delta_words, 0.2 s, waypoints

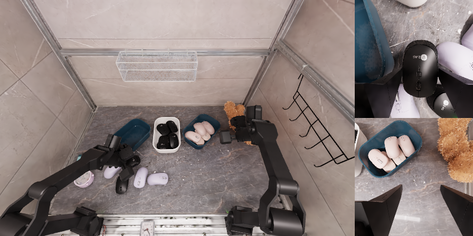R 281 608 393, -5 88 47, 99 0 11, 65. L -254 740 319, 26 91 31, 54 12 -83, 56. Camera 803, 0 76 65, 100 0 0

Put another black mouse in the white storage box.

R right 0 tipaway 0 open 1 L up 13 away 1 tipaway 0 close 9
